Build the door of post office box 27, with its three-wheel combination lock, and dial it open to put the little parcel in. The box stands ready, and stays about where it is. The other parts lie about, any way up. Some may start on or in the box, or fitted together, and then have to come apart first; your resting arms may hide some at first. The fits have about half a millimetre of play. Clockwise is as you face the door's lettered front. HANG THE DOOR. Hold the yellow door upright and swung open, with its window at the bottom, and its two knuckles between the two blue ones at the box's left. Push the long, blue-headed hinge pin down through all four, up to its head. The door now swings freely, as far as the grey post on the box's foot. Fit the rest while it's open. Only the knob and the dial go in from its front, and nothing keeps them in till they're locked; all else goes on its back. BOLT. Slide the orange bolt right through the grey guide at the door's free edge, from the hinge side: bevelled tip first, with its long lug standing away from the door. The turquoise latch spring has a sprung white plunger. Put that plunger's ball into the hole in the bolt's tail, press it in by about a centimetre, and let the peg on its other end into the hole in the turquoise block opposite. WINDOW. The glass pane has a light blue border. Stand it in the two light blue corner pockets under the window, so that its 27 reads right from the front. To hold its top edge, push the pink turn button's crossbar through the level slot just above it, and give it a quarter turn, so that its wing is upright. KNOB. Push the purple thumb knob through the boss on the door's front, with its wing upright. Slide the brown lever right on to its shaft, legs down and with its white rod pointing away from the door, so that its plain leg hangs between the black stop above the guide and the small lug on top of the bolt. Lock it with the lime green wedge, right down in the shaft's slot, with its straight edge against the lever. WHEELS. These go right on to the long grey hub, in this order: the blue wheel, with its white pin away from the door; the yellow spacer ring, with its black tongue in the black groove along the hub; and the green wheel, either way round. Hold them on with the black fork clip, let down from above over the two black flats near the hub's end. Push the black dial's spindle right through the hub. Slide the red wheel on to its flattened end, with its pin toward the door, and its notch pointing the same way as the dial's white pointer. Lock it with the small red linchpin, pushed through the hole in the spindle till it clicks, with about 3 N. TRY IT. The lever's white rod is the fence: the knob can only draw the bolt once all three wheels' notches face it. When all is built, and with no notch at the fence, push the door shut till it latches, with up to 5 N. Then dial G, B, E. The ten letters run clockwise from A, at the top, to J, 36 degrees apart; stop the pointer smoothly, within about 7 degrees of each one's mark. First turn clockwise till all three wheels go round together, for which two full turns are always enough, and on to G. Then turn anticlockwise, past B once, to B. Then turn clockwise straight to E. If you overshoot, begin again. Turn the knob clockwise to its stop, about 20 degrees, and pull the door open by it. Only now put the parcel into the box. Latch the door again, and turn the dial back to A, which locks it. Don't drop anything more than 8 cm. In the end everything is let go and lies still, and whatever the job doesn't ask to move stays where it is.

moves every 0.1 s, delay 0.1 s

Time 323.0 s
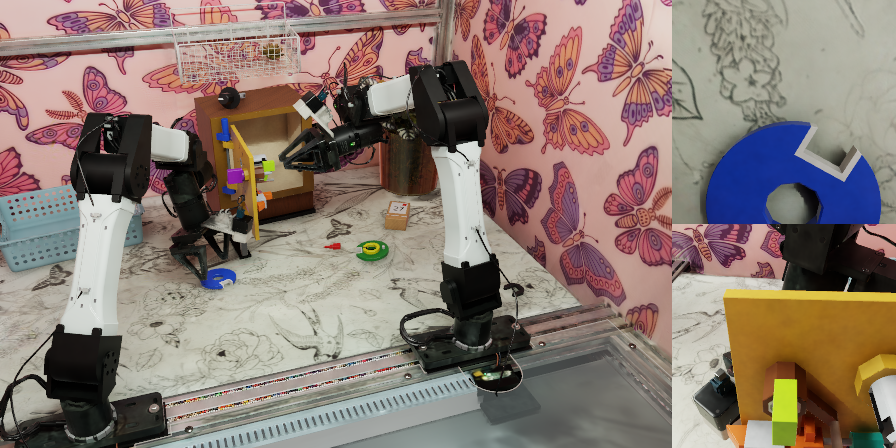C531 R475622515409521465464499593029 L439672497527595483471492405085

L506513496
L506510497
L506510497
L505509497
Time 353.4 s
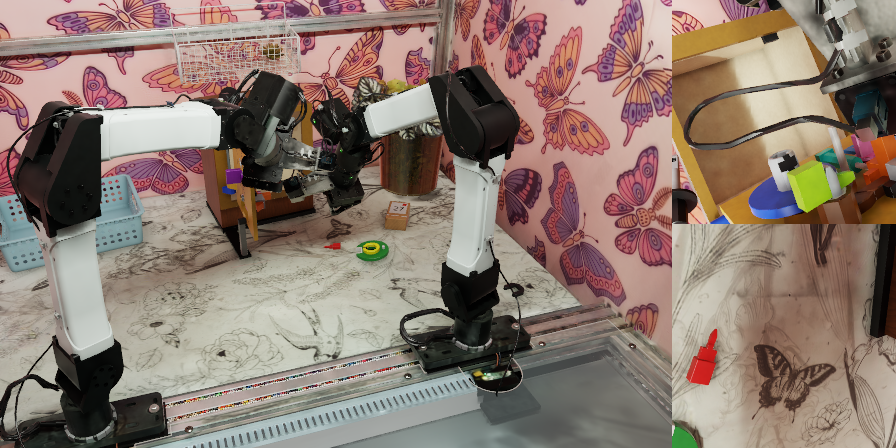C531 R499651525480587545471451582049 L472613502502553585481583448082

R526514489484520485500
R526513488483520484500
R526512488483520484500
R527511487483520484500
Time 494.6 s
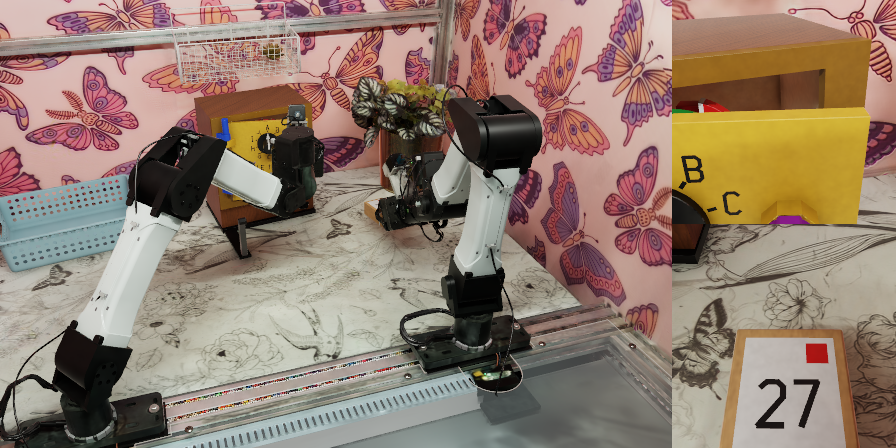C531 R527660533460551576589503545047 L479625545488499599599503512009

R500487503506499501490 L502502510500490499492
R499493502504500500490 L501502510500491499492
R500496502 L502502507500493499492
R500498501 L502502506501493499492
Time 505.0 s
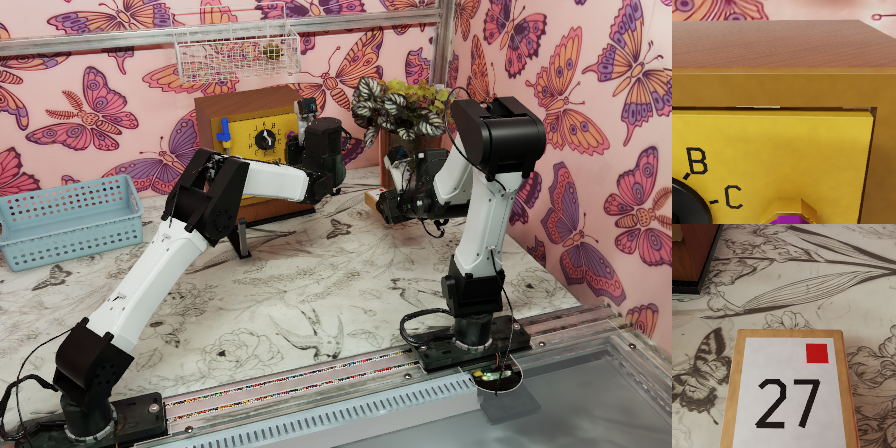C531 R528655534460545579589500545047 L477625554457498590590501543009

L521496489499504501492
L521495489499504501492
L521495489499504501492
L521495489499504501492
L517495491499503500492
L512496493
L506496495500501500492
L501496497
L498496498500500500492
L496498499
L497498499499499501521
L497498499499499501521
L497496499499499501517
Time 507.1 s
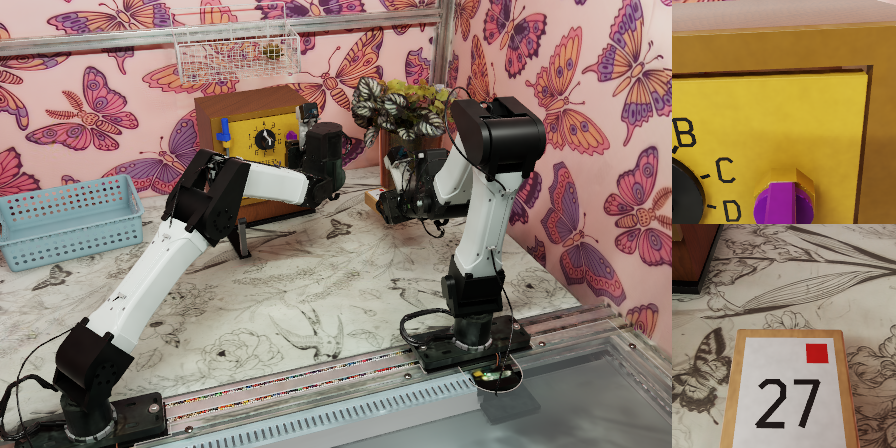C531 R528655534460545579589500545047 L477628554458500591591504542028

L508489483
L510490477502500497500
L510483473504500494500
L503476475507499488520
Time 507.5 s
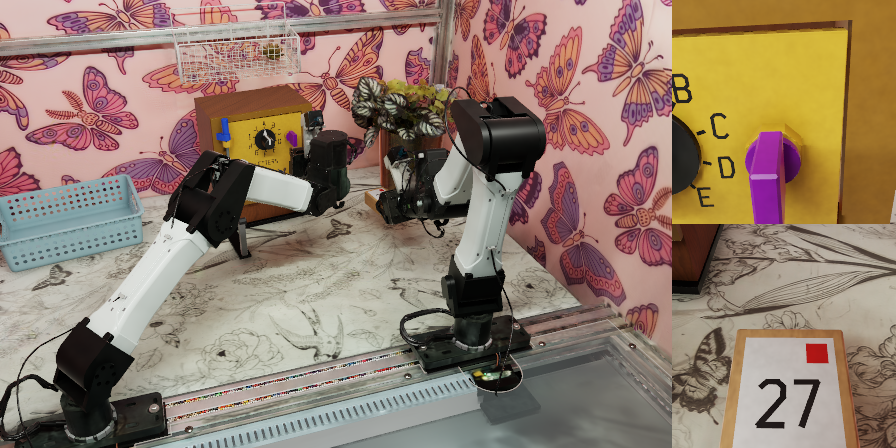C531 R528655534460545579589500545047 L480632550459501591591505541028

L498472479511498482520
L492473485513498476511
L489478488514499473500
L489482490514499471500
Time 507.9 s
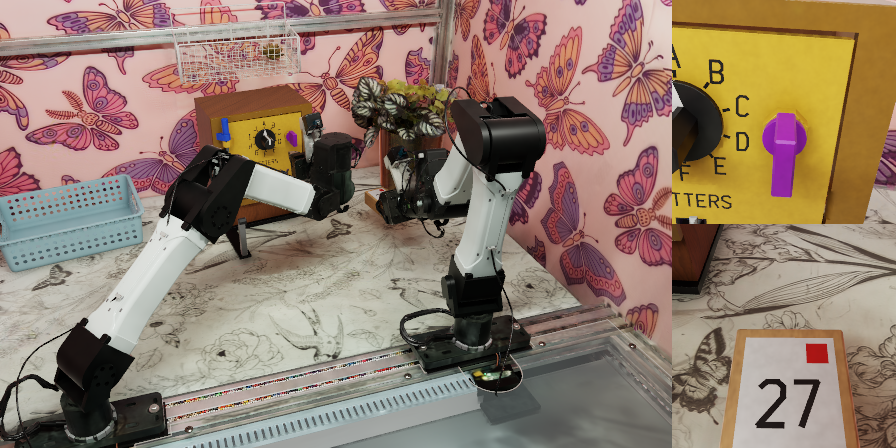C531 R528655534460545579589500545047 L482629544459500591591491541048

L490483491515500470500
L490482493515500470500
L489482492515500469500
L487481494515500469500
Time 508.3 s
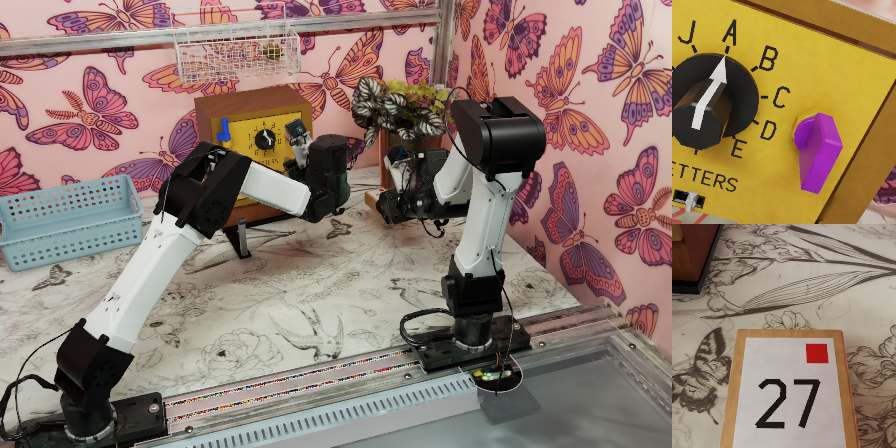C531 R528655534460545579589500545047 L480630542459501591584461538048

L485481494515500469500
L486482495515500469500
L488483494515500470500
L488484495515500470500
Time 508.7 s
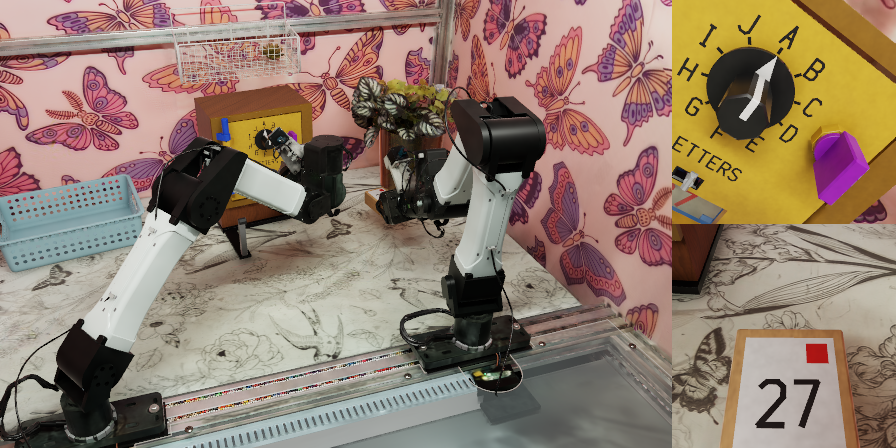C531 R528655534460545579589500545047 L478629540459501591572438533048

L487485495515500470500
L487485495515500470500
L486484495515501470500
L486483495515501470500
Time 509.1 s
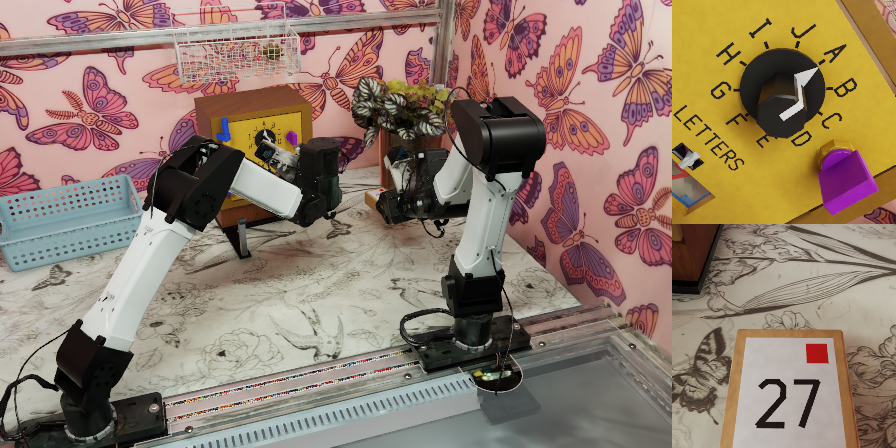C531 R528655534460545579589500545047 L477629538459501591553419524048

L486483495515501470500
L486483496515500470500
L487484496515500470500
L486485499514500472500
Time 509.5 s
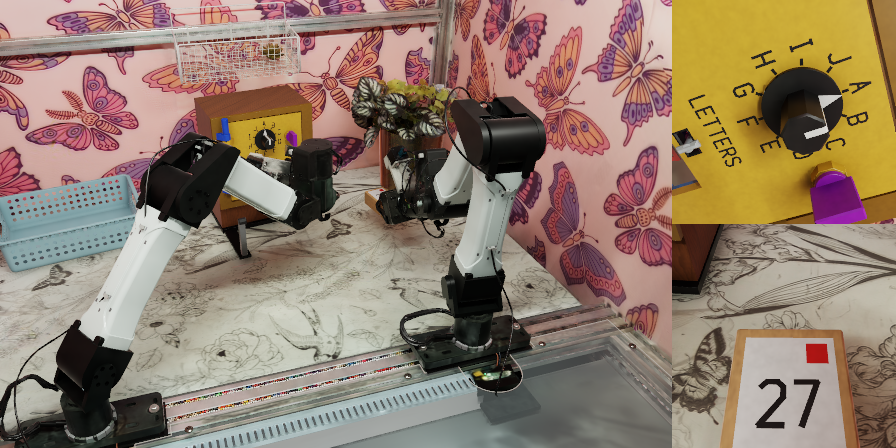C531 R528655534460545579589500545047 L474629536460500592529405513048

L485486502513501474500
L485486506510501479500
L485486508508500484500
L487485508506500488500
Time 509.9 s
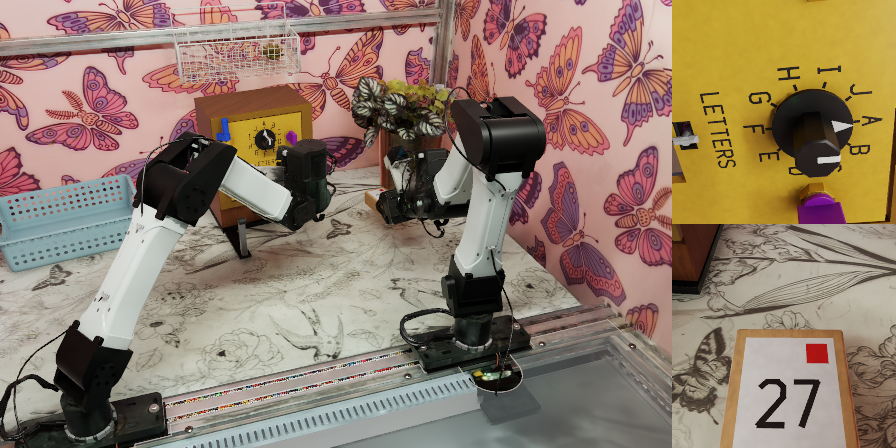C531 R528655534460545579589500545047 L472629537460500592508400504048

L490485507504500492500
L492485508503501494500
L492485509503501496500
L493485509502500497500
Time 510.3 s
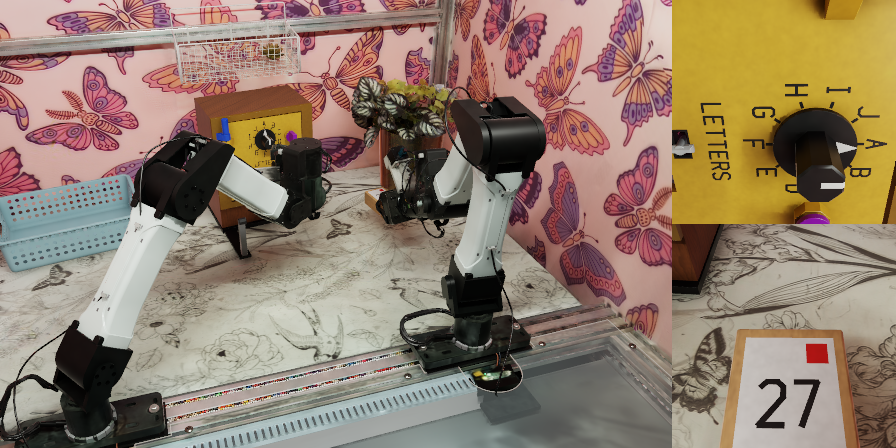C531 R528655534460545579589500545047 L470629538460500592501400501048

L494485508
L495487506
L496490504
L495492503
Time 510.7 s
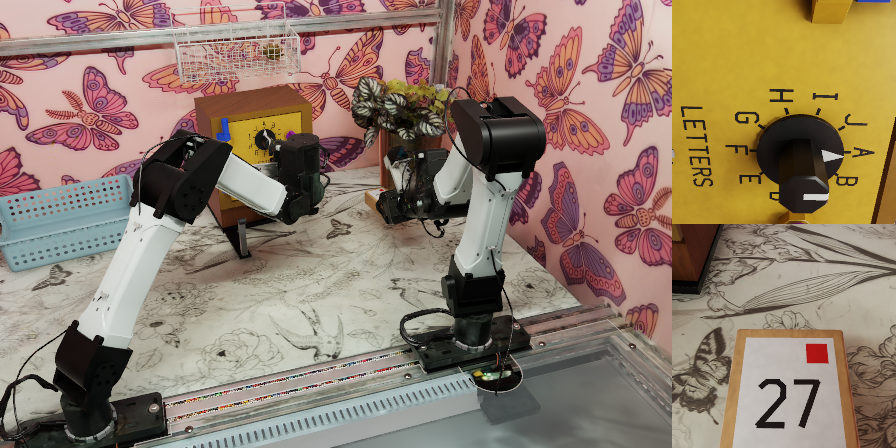C531 R528655534460545579589500545047 L469627540460499592499400499048

L496492503
L496492503
L496492503
L497491502
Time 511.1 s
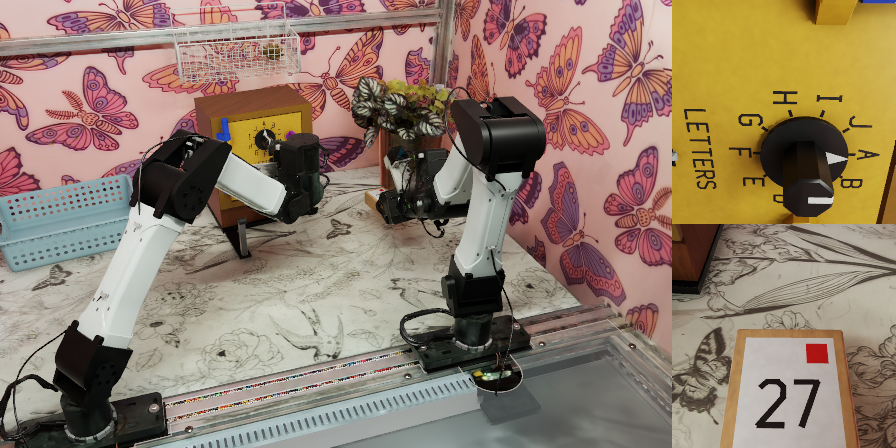C531 R528655534460545579589500545047 L469627540460500592499400500048

L498492501
L499493499
L500493499
L500495499
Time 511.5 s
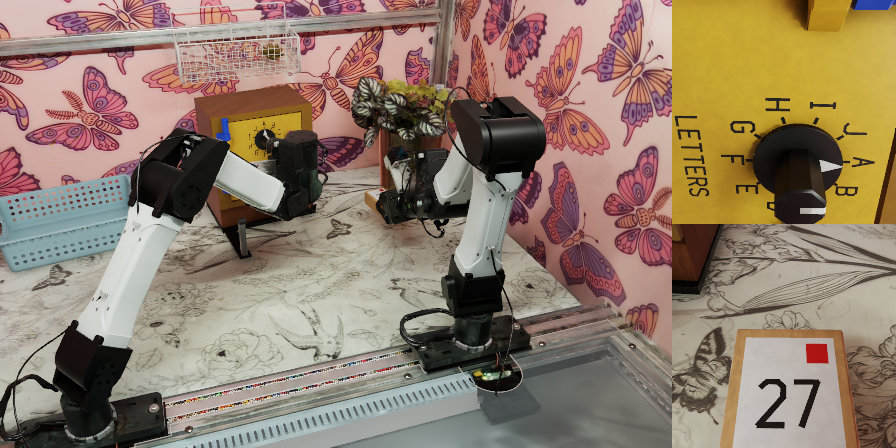C531 R528655534460545579589500545047 L468625541460500592499400500048

hold
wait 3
L500501502
L499501504
L498501506
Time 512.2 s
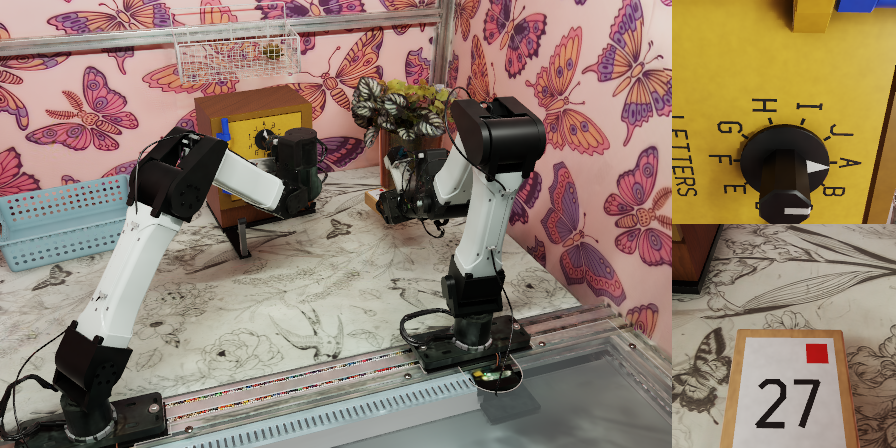C531 R528655534460545579589500545047 L468624541460500592498400499048

L496503508
L496506508
L496509509
L498511510
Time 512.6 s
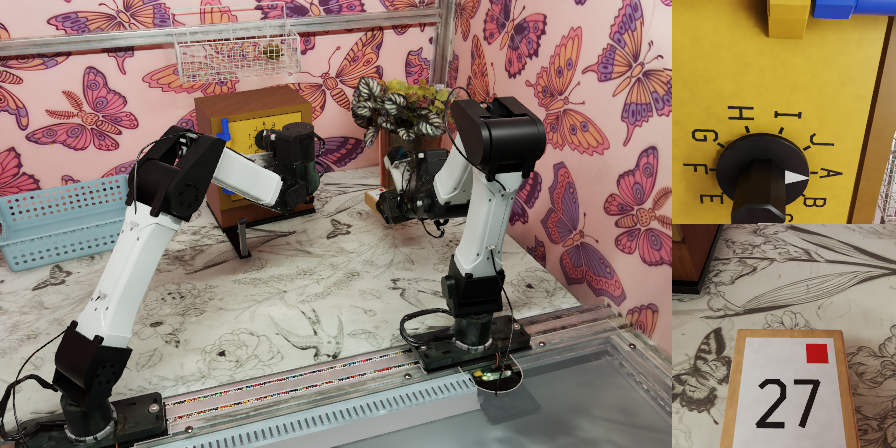C531 R528655534460545579589500545047 L467622542460498592497400497048

L499513509498500502500
L499516510497499502500
L499520510496499503500
L499524510496499503500
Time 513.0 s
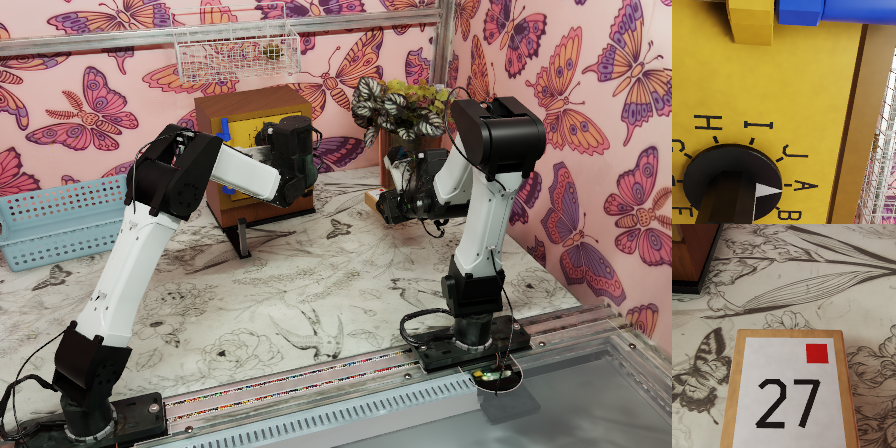C531 R528655534460545579589500545047 L466618544459497591496400495048

L498528511495499504500
L498530512494500504500
L498530512494500504500
L500500500500500500500
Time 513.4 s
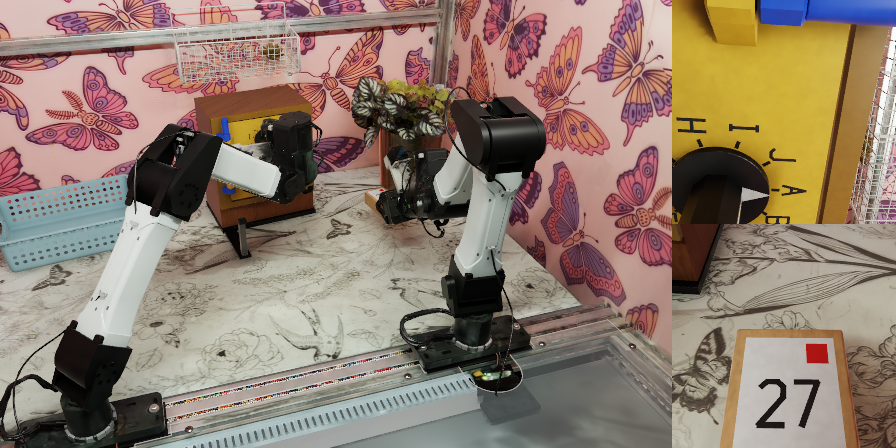C531 R528655534460545579589500545047 L466617545458497591495400494048

hold
hold
hold
L502502498500500500537
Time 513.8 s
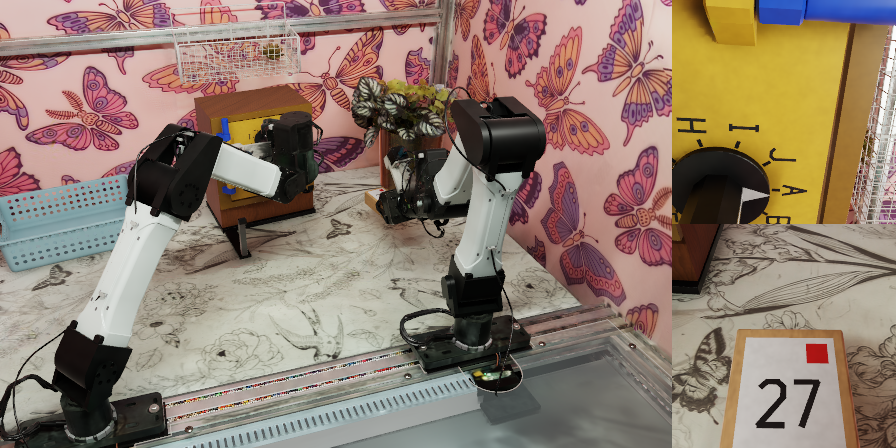C531 R528655534460545579589500545047 L466617545458497591496400495048

L504502496500500500537
L504503494499500501521
L505503493
L501508495
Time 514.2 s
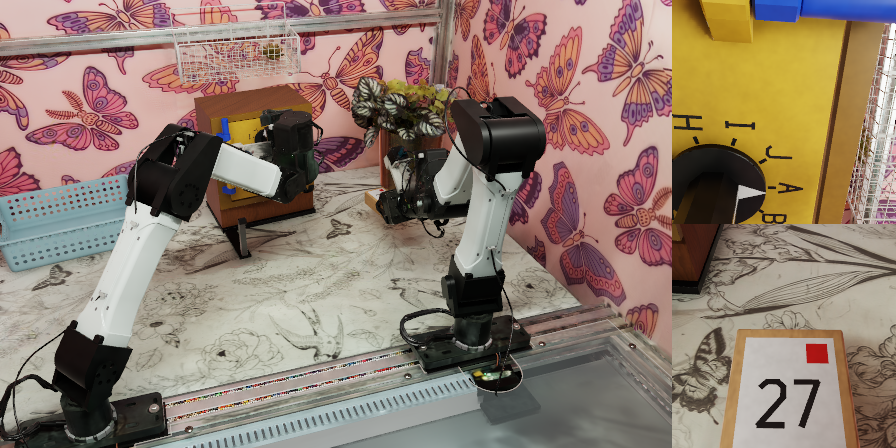C531 R528655534460545579589500545047 L466617545458496591495400494085

L498513497498499501500
L499521499496499502500
L500526502495499503500
L501525501495499503500
L500528505495499503500
